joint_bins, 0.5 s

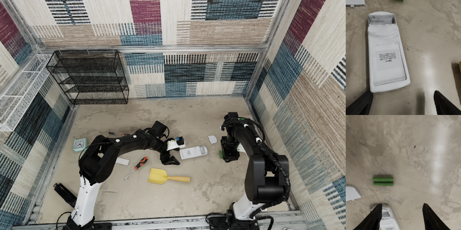R joints -2 92 68 -65 1 92, 281 -321 85, 0 -1 -100, -100 8 0, 56. L joints -38 127 86 -22 41 42, 319 -88 22, -15 -72 -68, -99 6 15, 83. Camera -113 -54 891, 63 -2 -78, -5 -100 -1

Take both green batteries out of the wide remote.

128 127 129 127 128 128 154 128 128 129 125 128 128 234
